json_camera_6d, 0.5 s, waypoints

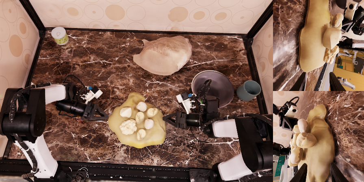R 135 117 854, -89 -2 45, 45 3 89, 43. L -140 112 845, 90 34 28, 38 -26 -89, 41. Camera 866, 0 -42 -91
{"right": {"position": [0.135, 0.117, 0.854], "rotation": [0.028, -1.000, 0.014, 0.449, 0.025, 0.893], "gripper": 0.043}, "left": {"position": [-0.140, 0.112, 0.845], "rotation": [0.233, -0.903, 0.360, 0.380, -0.257, -0.889], "gripper": 0.041}}

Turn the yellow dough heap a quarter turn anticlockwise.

{"right": {"position": [0.135, 0.113, 0.855], "rotation": [0.037, -0.999, 0.000, 0.457, 0.016, 0.889], "gripper": 0.042}, "left": {"position": [-0.140, 0.116, 0.850], "rotation": [0.248, -0.895, 0.372, 0.404, -0.253, -0.879], "gripper": 0.042}}
